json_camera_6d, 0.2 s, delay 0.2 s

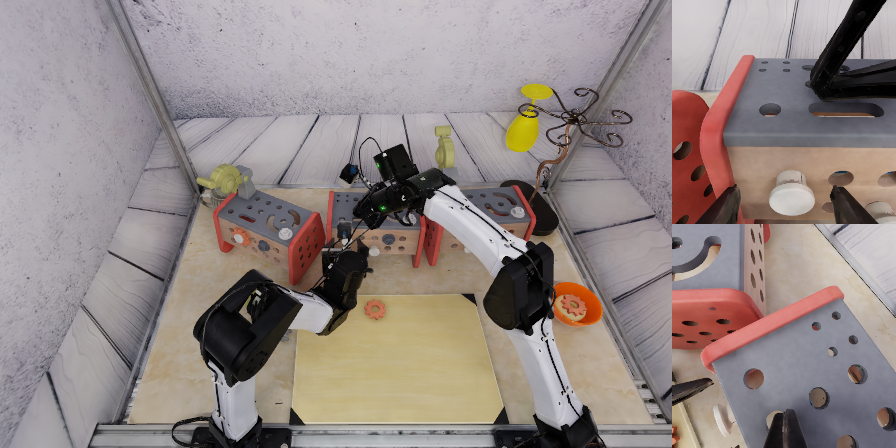R 53 -27 900, -54 21 81, 55 -65 53, 0. L 24 48 907, 5 -60 80, 100 1 -5, 56. Camera 848, -2 -65 -76
{"right": {"position": [0.053, -0.027, 0.900], "rotation": [-0.638, -0.733, -0.238, 0.546, -0.647, 0.532], "gripper": 0.000}, "left": {"position": [0.024, 0.048, 0.907], "rotation": [-0.018, -0.802, -0.597, 0.999, 0.014, -0.049], "gripper": 0.056}}

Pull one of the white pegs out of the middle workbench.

{"right": {"position": [0.053, -0.027, 0.900], "rotation": [-0.638, -0.732, -0.238, 0.545, -0.648, 0.532], "gripper": 0.000}, "left": {"position": [0.027, 0.050, 0.909], "rotation": [-0.007, -0.806, -0.592, 0.998, 0.033, -0.056], "gripper": 0.056}}
